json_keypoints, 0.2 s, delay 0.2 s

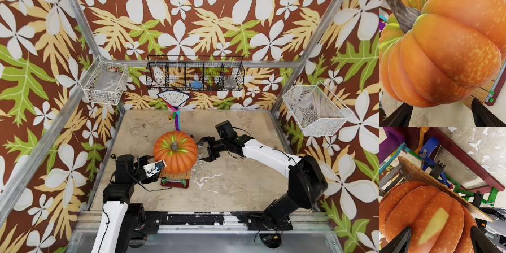R 288 15 173, 11 77 -63, -84 -27 -47, 75. L 212 230 177, 67 -45 -58, -74 -40 -54, 75. Camera -118 66 881, 63 0 -78, 0 -100 0
{"right": {"points": [275.1, -76.9, 248.5, 327.7, 28.2, 195.3, 248.1, 2.7, 150.6]}, "left": {"points": [131.8, 284.3, 246.8, 177.5, 210.6, 151.3, 247.5, 248.9, 202.1]}}

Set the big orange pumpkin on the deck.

{"right": {"points": [275.9, -82.3, 248.0, 328.4, 23.1, 195.1, 248.3, -2.7, 150.2]}, "left": {"points": [130.1, 290.6, 245.6, 175.8, 216.9, 150.0, 246.0, 255.4, 201.1]}}
